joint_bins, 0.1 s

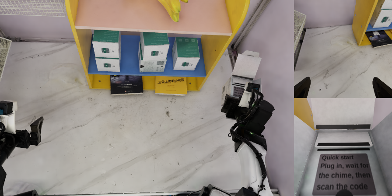R joints -27 71 40 0 -12 -7, 357 -436 173, 84 -19 -51, -22 -98 1, 80. L joints 14 38 42 -36 20 12, 257 304 243, 87 -14 -48, -16 -99 0, 94. Camera -4 -15 950, 42 -8 -90, -3 -100 8

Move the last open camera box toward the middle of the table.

125 125 126 124 117 119 183 128 128 128 128 128 128 255
